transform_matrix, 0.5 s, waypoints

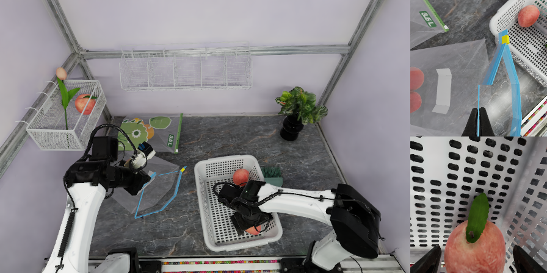R 147 -117 55, 6 -18 -98, 35 -92 19, 85. L 236 245 231, 40 -40 -82, -63 -77 7, 1. Camera -125 53 875, 64 -1 -77, -2 -100 -1
right matrix: 0.934 0.352 0.062 0.147 0.357 -0.916 -0.181 -0.117 -0.007 0.191 -0.982 0.055; gripper: 0.085
left matrix: 0.665 -0.629 0.403 0.236 -0.489 -0.775 -0.401 0.245 0.564 0.069 -0.823 0.231; gripper: 0.001

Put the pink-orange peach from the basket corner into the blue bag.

right matrix: 0.931 0.359 0.060 0.148 0.364 -0.914 -0.177 -0.115 -0.008 0.187 -0.982 0.054; gripper: 0.086
left matrix: 0.665 -0.629 0.403 0.236 -0.490 -0.775 -0.400 0.246 0.564 0.069 -0.823 0.230; gripper: 0.000
